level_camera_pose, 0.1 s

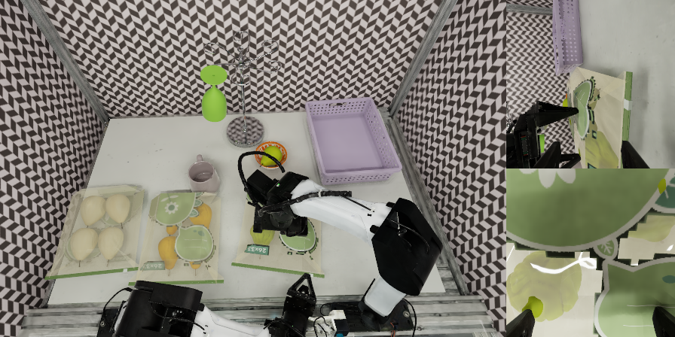R 57 778 307, 0 100 6, 100 0 -9, 94. L 113 769 157, 35 32 88, -4 95 -32, 50. Camera 861, -2 83 55, 100 2 0
R514695327500600506600500491094 L528692289535532588496595468050

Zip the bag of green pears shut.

R513688325502600500599498489094
